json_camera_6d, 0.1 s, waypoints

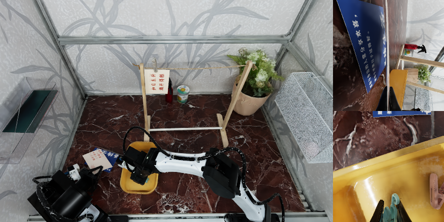R -131 293 858, -34 49 80, 37 -72 59, 20. L -306 267 867, 40 -42 81, 15 -85 -51, 1. Camera 886, 0 -64 -77
{"right": {"position": [-0.131, 0.293, 0.858], "rotation": [-0.867, -0.494, -0.063, 0.367, -0.719, 0.591], "gripper": 0.020}, "left": {"position": [-0.306, 0.267, 0.867], "rotation": [-0.905, -0.324, 0.274, 0.147, -0.845, -0.514], "gripper": 0.001}}

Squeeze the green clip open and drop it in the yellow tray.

{"right": {"position": [-0.131, 0.291, 0.857], "rotation": [-0.865, -0.497, -0.067, 0.366, -0.718, 0.592], "gripper": 0.018}, "left": {"position": [-0.305, 0.266, 0.866], "rotation": [-0.902, -0.316, 0.294, 0.128, -0.845, -0.519], "gripper": 0.000}}
